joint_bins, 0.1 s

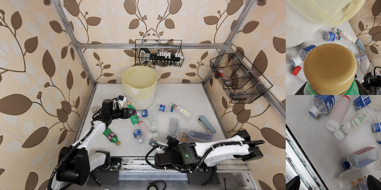R joints 97 75 63 -69 34 29, 63 -57 182, 54 21 -82, 79 -46 40, 92. L joints -8 67 39 -10 47 -17, 288 138 193, 43 -80 -42, -45 -60 67, 57. Camera -132 56 891, 63 1 -78, 0 -100 -1

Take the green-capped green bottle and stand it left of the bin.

120 125 128 126 119 95 255 136 137 128 147 122 141 129
